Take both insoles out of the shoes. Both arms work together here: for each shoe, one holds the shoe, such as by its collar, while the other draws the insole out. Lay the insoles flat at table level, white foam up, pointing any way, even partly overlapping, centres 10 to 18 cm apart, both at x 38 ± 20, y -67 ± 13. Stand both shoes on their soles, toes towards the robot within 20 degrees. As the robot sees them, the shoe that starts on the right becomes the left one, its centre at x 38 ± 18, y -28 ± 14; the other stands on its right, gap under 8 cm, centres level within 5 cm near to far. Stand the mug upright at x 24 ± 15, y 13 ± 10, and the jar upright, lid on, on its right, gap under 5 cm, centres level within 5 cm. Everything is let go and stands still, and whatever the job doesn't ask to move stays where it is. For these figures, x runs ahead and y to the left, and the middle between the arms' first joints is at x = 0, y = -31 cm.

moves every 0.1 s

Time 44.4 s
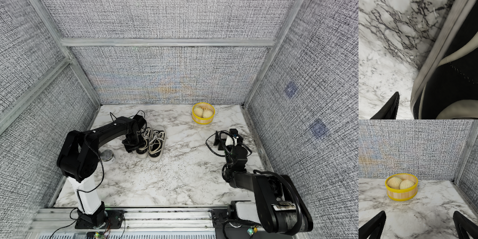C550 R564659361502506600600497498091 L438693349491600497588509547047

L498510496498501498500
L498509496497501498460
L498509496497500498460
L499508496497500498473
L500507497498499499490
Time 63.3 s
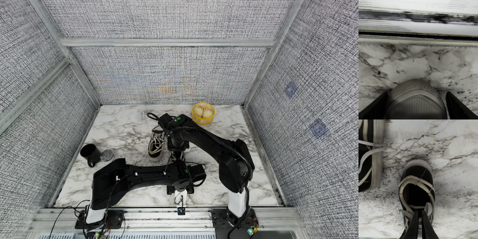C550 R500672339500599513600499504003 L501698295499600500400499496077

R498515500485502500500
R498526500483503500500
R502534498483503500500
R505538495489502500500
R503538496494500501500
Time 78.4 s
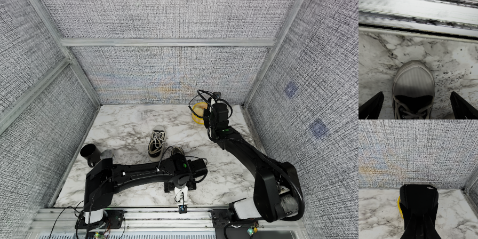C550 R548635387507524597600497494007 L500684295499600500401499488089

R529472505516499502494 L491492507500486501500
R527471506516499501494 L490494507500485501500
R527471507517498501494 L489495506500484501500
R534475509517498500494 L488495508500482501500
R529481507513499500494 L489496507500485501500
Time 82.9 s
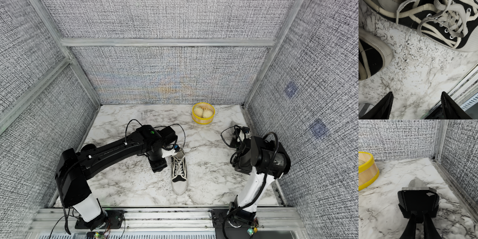C550 R594686374519525595598501480013 L475671318497600502547503412062

R498518488493498501517 L488502520506472502495
R498508488494498501506 L487502522506470502500
R496499483492498502512 L487502523507470502500
R495491478490498502510 L488502523507470502500
R490479475488497502508 L488502524507470502500
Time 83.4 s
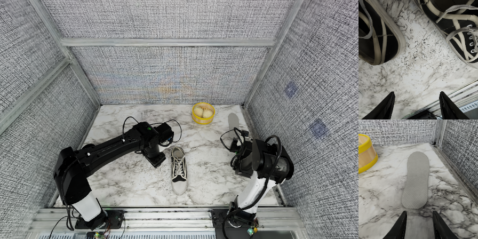C550 R592689367519536592598500480034 L471671323495600503573506432059

R485477473484495503500 L488502524507469502500
R478479475481494504490 L490502524506472502495
R471484476477492505489 L491502523506474503495
R469488480476491505494 L493503522506477503500
R469485482476491504488 L492505520505478504500
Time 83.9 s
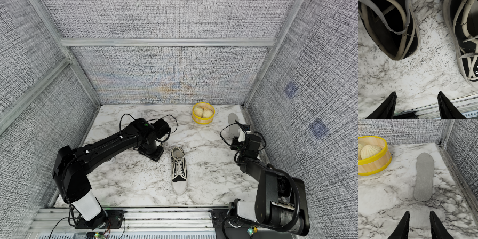C550 R585674361512549586599499487023 L468670328495600506590507458055

R470483480477492504488 L490507520504479504500
R469480479477492504494 L490506520504479504500
R469476478478493503492 L489505520504479504500
R472476478479493502492 L490505519504480505500
R476478478481494502500 L490505518504482505500
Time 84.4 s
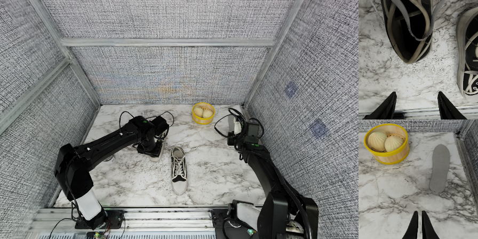C550 R573663358502567574600500498004 L466670332494600506598508480055

R481482478483496502500 L491506516503484505500
R488489481488498502500 L488506518503480505495
R493495486492499501500 L487506520504476505495
R497498489495500501500 L488506518504480505500
R498495494 L488506517503481505500
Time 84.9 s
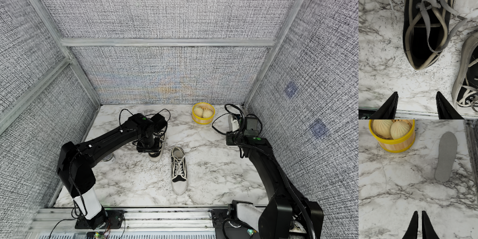C550 R570661354500576565600500500004 L464670336492599506600508500050

R498492497 L488506517503481505500
R498490499 L488506518503481505500
R498489501 L489507515503485506500
R498490501 L489506514502486506500
R499493501 L489506514502485506500
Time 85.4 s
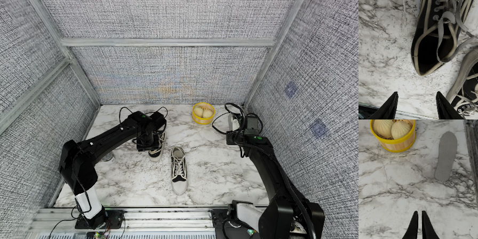C550 R570660353499577564600500500004 L463670339491599506598508518050

R500497500 L488506516503483506500
L488507515503485506500
L489507512502489506500
L491506510502493506500
L492506510501496505500
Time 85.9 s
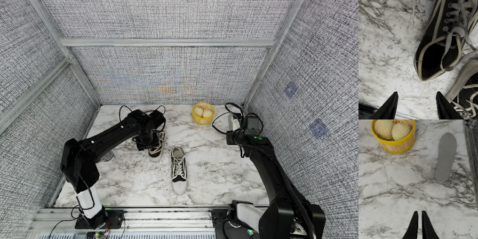C550 R570659353499576565600501500004 L461670341490599505595508531050

L492506509501497505500
L492506509501497505500
L493506507501498505500
L496504505501499504500
L498501503
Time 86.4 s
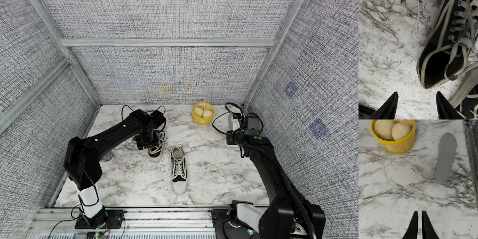C550 R570659353499576565600501500004 L459672343485599506593512534050

hold
hold
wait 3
L500511499494499497500
L499522500488498495500
L500533500488499495500
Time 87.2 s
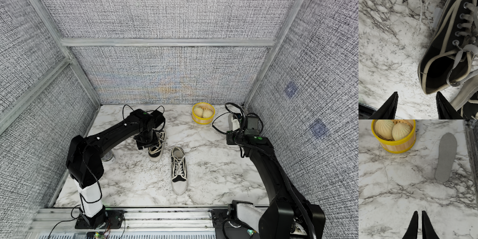C550 R570659353499576565600501500004 L458675344485599501592514536050

L502538498490500495500
L505537495495502495500
L506536495497502495500
L506528498498502496500
L506525500499502496492
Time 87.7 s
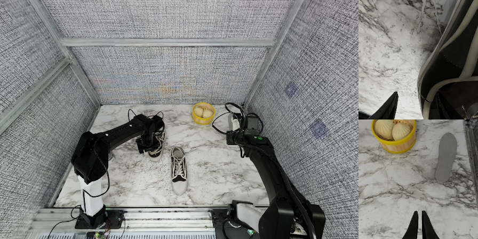C550 R570659353499576565600501500004 L457686343486599495592515536049

L504523499499502496492
L502523496499502497500
L502518496498502497500
L503516496498502497500
L503516496498502497500
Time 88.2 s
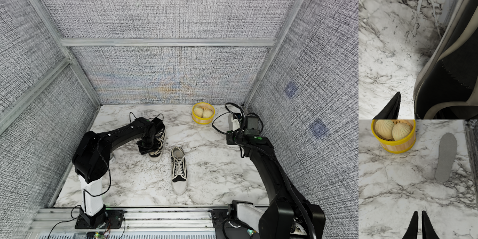C550 R570659353499576565600501500004 L458691344487599497592513536043

L501518494498502498500
L501518494498502498500
L501518494497502498500
L501516495498502498500
L501513495497502498500
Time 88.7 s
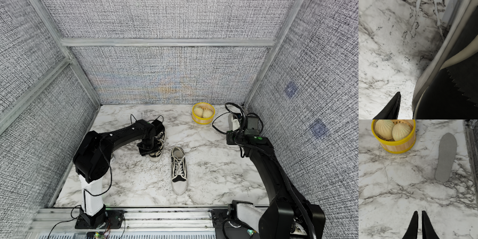C550 R570659353499576565600501500004 L457694343487599497592513536043

L501510494497501498500
L502509495497501498500
L502508494497502498500
L502508494498502498460
L501507494498501498460
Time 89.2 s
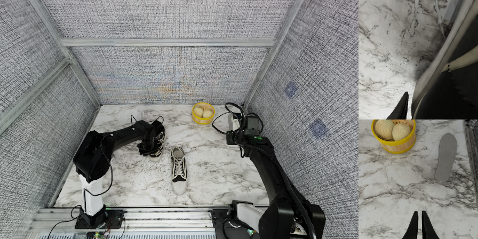C550 R570659353499576565600501500004 L457696343488599496593513535016

L501504496498501499478
L501503497499500499491
L500503497499500499491
L500503497499500499491
L500503497
L500503497
L500503497
L500503497
L500503497
L500503497
L500503497
L500503497
L500503497
L500503497
L500503497
L500503497
L500503497
L499481496
L498458495
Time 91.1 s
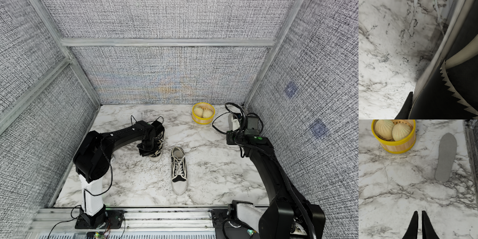C550 R570659353499576565600501500004 L457695342488599496593513534010

L498438493499502499491
L498419492500505499491
L500429499504504498491
L501428498506511497491
L501429493505517498491
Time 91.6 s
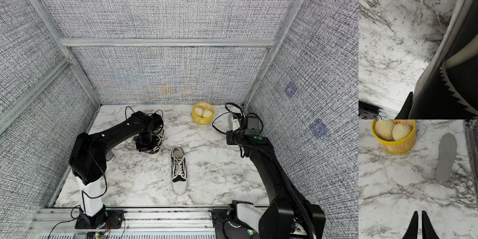C550 R570659353499576565600501500004 L457679340487599491595515528010

L502439492504523498491
L503447495505527497491
L504459496506529497491
L504467499506530497491
L505470503508530497491
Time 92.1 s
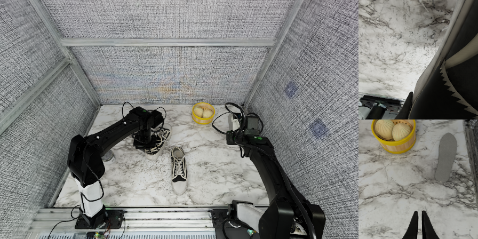C550 R570659353499576565600501500004 L458671337486598490599514498010

L506471505509531496491
L507471506509531496491
L508472506509531495491
L508473506509531494491
L509473507509531494491
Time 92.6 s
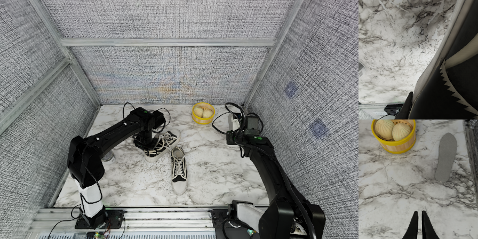C550 R570659353499576565600501500004 L459670336485599493592512463010

L509474506509531494491
L510475505509531494491
L510476504509531494491
L510477504508531493491
L511477505508531493491
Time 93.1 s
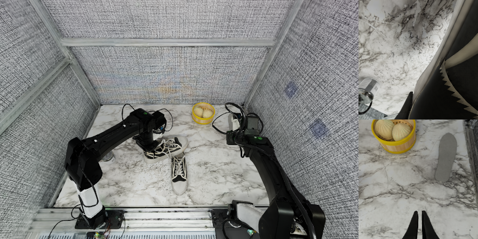C550 R570659353499576565600501500004 L460669336486599498574510433010

L512477506508531493491
L513477506508531493491
L513478506507531493491
L513478507507531493491
L513479507507531493491
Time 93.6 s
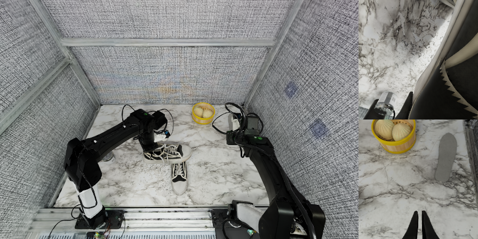C550 R570659353499576565600501500004 L462670337488599502547508412010

L514480507506531493491
L514481507506531493491
L514481507505531492491
L515482507505532492491
L516483507504532492491
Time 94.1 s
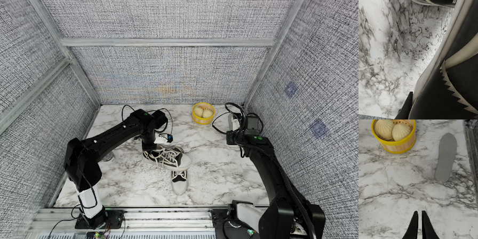C550 R570659353499576565600501500004 L463670339491599506513507401010

L517484506504532492491
L518485506503531492491
L518486506502531492491
L518487506502531492491
L519488506501531492491
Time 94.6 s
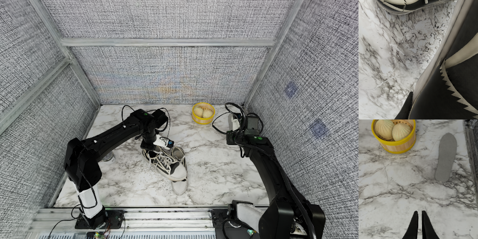C550 R570659353499576565600501500004 L465670341494600508477506403010

L519489507501531492491
L519489508501531492491
L518488509501531492491
L518487509501530492491
L517491508501530492491
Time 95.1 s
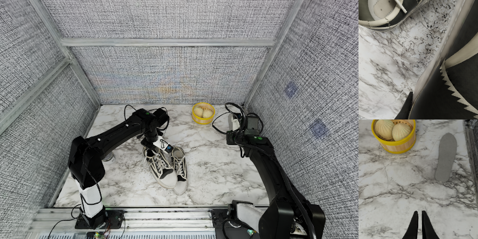C550 R570659353499576565600501500004 L468672343499600507445505417010

L516496506501530493491
L514505505500531493491
L513514504500531494491
L511525502499529495491
L511531500499527495491
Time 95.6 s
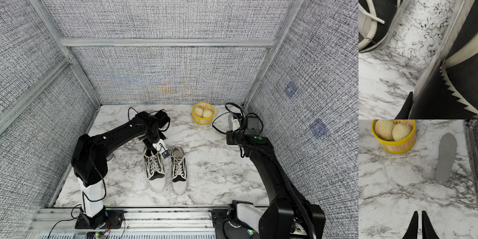C550 R570659353499576565600501500004 L470680345502600505419505441010

L514530501499521495491
L516525502500516494491
L517519503501511494491
L514510501501508494491
L513506499500505494491
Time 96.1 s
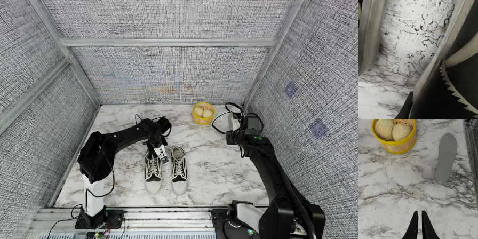C550 R570659353499576565600501500004 L471692346504600504411505454010

L512504498500504495491
L512505497499503495491
L510505495499503496491
L509502495499502496491
L509501495499502497491
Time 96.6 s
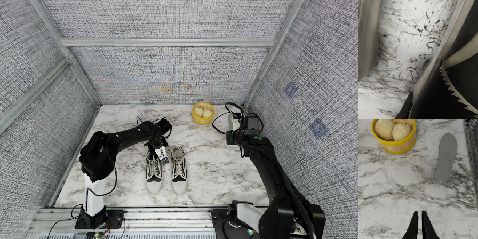C550 R570659353499576565600501500004 L473695347506600505410508457010

L508503495499501497491
L508506495
L508507495
L507506495
L507506495
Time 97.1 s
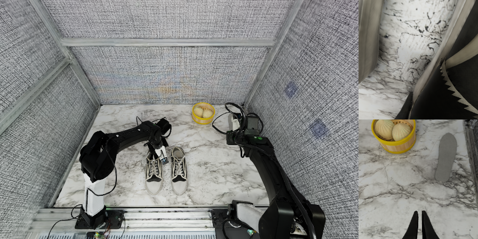C550 R570659353499576565600501500004 L473696347508600505410509457010

L506506494
L506506494
L506506494499501499522
L506506494499501500522
L506505494499501499518
L504502496
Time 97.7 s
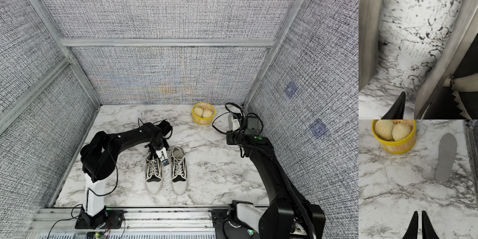C550 R570659353499576565600501500004 L474697346508600504409509459031

L502498499
L502498499
L502498499
L502498499
L502498499
L502498499
L502498499
L502498499
L502498499
L502498499
L502498499
L502498499
L502498499
L502498499
L502498499
R486501496497499500500 L502484499
R472502493495499500500 L502469499
R465503490493499500500 L502457499
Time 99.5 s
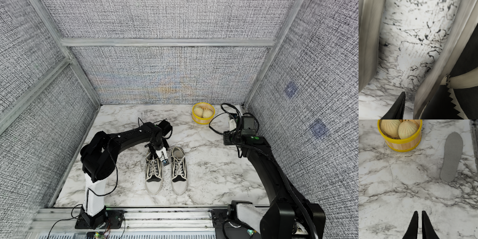C550 R563660352496577563600501504004 L474696345507600503410508458031

R464503488491502499500 L502446498500500499500
R467501488490504499500 L501441496
R471500490491505498500 L499442493502501500500
R471501489490505498500 L496447482502502501519
R470502488489506498500 L492454471501503503519
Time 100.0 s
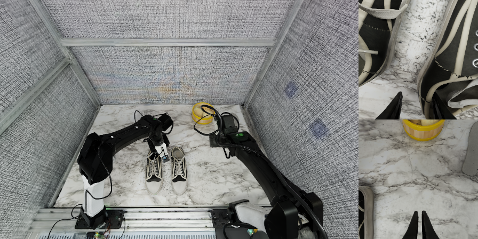C550 R546662348494584554600502508004 L475683343507600501409507459044

R472501489490506498500 L489461468500503504511
R472501488490506498500 L485470462500504505521
R473502487490506497500 L482478459500504506520
R472502488490505497500 L482483458500505507511
R471502488490505497500 L486486458501507505508
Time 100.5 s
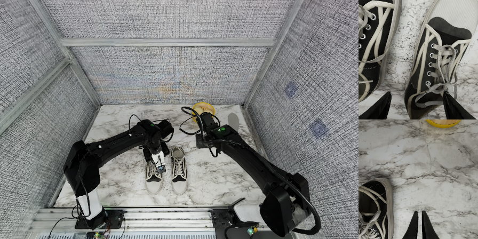C550 R531663345494590544600502509004 L473677327502600498406501465070

R471502487490505497500 L488489459502508504508
R472501488491504497500 L488493460502509503505
R471501487491504497500 L492495462503510501508
R472502487491504496500 L496497465504511500508
R473502488491504496500 L499499469505511499500
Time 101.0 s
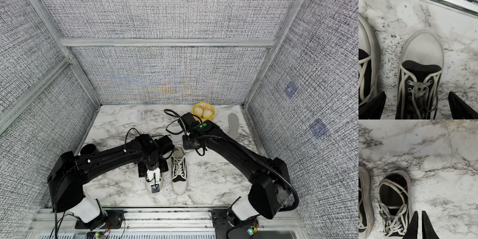C550 R515664341494594534600503509004 L470679308497600494402496479084

R484502490493504496500 L500496481505508498500
R489501491494504496500 L500496487506506497507
R492500491494504496500 L501494489506505497507
R489500493494503496500 L500495489505505497500
R490501493495502497500 L502494490505505497500
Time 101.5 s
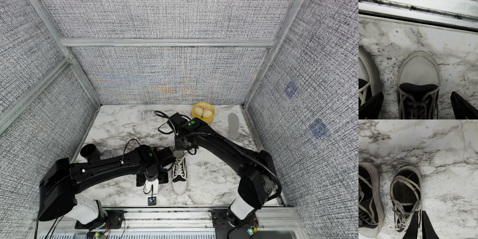C550 R507664339496596528600502508004 L470681299497600495401496488090

R493501493495502497500 L501494493505504498500
R495501492495501497500 L501493495504503498500
R495500493496501497500 L500492496504503498500
R495500493496501497500 L499492497504502497500
R495501493496501497500 L499492496504503497500
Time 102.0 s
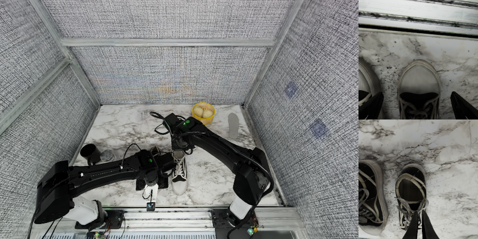C550 R504665338497597526600502507004 L470683296497600496400496492090

R496500494496501498500 L500492497504503497500
R499500495497501498500 L501491500504502498500
R501500496497501497500 L500491502504501498500
R502500496497501497500 L500491503504500498500
R502500496498501497500 L500491504504500498500
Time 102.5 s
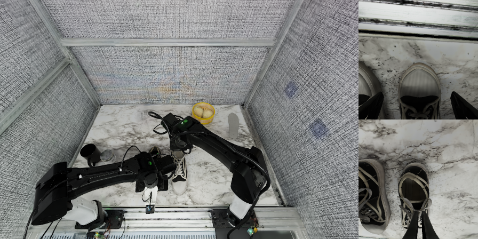C550 R503665338497597524600502507004 L470683294497600496400497494090

R502500496498501497500 L500491504504500498500
R502500496498501497500 L499490504504500498500
R502500497 L499491504503500498500
R503500498 L499494503
R503500499 L499498502
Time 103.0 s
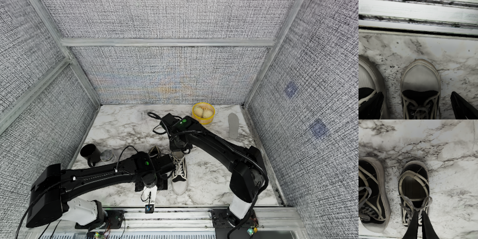C550 R503665337498597522600501506004 L470681295500600499400500494090

R502500500
hold
R500499502
R500499502
hold
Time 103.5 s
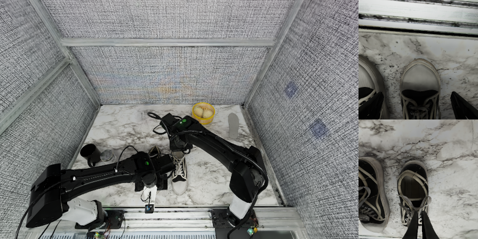C550 R503665337499597523600500506004 L470681295499600499400499494090

hold
hold
hold
R487503501499499500500 L499510501500498500500
R475505501498499500500 L497521502500496500500
R465507502497499500500 L497531502500495500500
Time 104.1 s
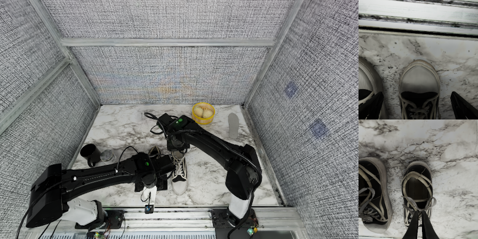C550 R498666337499598522600499508004 L469683295499600499400499494090

R464508500496499500500 L497537502500495500500
R466507500496500500500 L500535504501496499500
R467506498495500500500 L503532504501497499500
R466507497495500500500 L504527505501497498500
R466508496494500500500 L503524505501498498500
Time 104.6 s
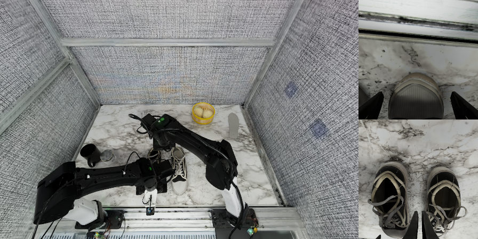C550 R482668340498598521600500510004 L468693294498600499400498492090

R469509495493500500500 L502517504
R474508494493500499500 L501512503
R481507493494500499500 L500508503
R491505492494500499500 L498508502
R494505492494500499500 L497508501
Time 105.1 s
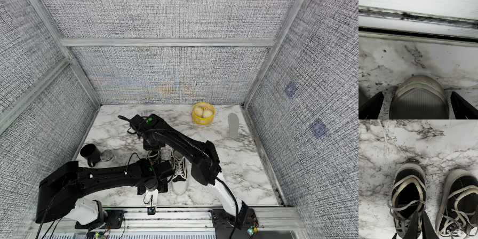C550 R471670340498598518599500511004 L469695295500600500400500491090

R493504494495500499500 L497508501
R491505495496500500500 L497507500
R491507494495500499500 L499504500
R493507493495500499500
R492505494495500500500
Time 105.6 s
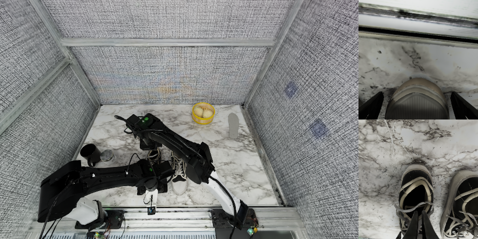C550 R467671341498599517599501511004 L469697295499600499400499490090

R494506493495500499500
R496505493496500499500
R499505493496500499500 L499500500500499501491
R502505493496500499500 L499500500500500501491
R502504495496500499500 L499500500500500501482
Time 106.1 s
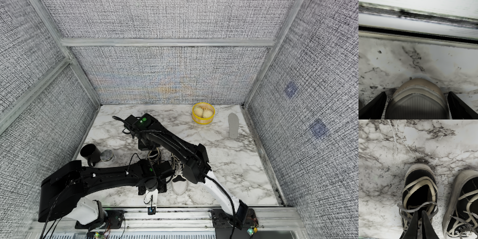C550 R465671340498599516599500511004 L468697295499600499401499490080

R502504495496500499500 L500499500500500500482
R501504495496500500500 L501499500500500500482
R501504496497500500500 L501499500500500500491
R501504498 L500499500500500500491
R501502499 L500499500500500500491
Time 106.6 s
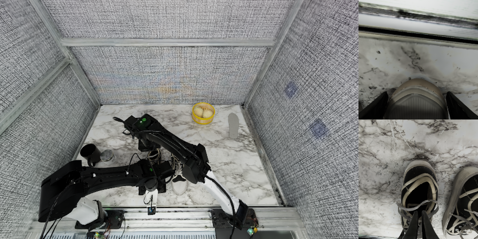C550 R466672339499599513599500511004 L468697295499600499401499490078

hold
R499498501
R499498501
R499498501
R499498501
R499497501
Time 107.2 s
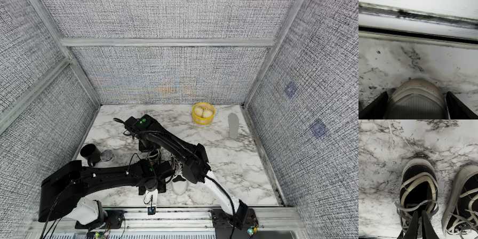C550 R466673338499599512599499511004 L468697295499600499401499490078

R499496501
R500496501
R500496501
R500496501
R500496500
R500496501
R499502502496502503500
R499508503491503505500
R498519502488504505500
R500533503487504502500
